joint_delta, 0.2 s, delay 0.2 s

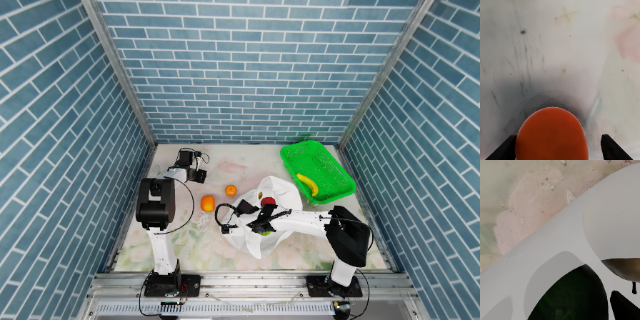R joints 60 105 67 -35 -10 -31, 170 43 36, -2 34 -94, 100 4 -1, 86. L joints -1 117 75 -14 8 12, 497 274 32, 55 -15 -82, -26 -97 0, 75. Camera -111 74 889, 64 -2 -77, 0 -100 2

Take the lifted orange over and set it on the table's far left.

R497500500499500500501 L500498503501500499501
